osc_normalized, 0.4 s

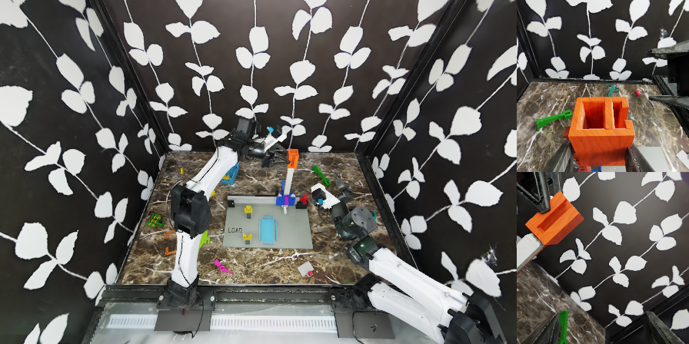R 311 -176 305, 97 20 10, 6 -67 74, 70. L 409 -44 317, -6 -96 -27, -100 4 9, 42. Camera -124 59 883, 63 0 -77, 1 -100 1

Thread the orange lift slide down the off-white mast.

[0.000, 0.000, 0.000, 0.000, 0.000, 0.000, -0.49, -0.045, -0.005, -0.003, 0.005, -0.007, 0.007, 1.00]
